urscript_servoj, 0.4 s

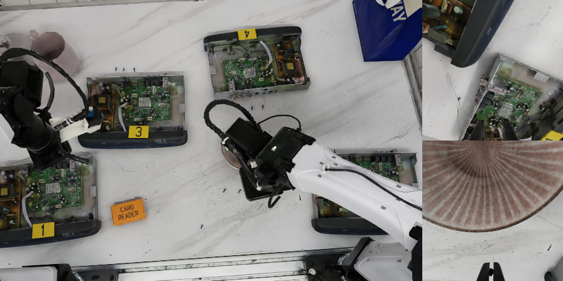R joints 46 90 58 -59 0 36, 182 -120 71, -1 0 -100, 16 -99 0, 4. L joints -1 90 68 -67 0 62, 276 301 116, 2 0 -100, -89 -46 -2, 18. Camera 39 -1 833, 32 -2 -95, -7 -100 0
servoj([0.7957, 1.5661, 1.0146, -1.0231, -0.0049, 0.6284]) # right
rq_move(244) # right
servoj([-0.0171, 1.5655, 1.1948, -1.1689, -0.0041, 1.0828]) # left
rq_move(206) # left

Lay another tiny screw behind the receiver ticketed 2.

servoj([0.2918, 1.5991, 1.0681, -1.0393, 0.0098, 0.2068]) # right
rq_move(255) # right
servoj([-0.5453, 1.4516, 1.0747, -1.2017, -0.0002, 0.3478]) # left
rq_move(204) # left
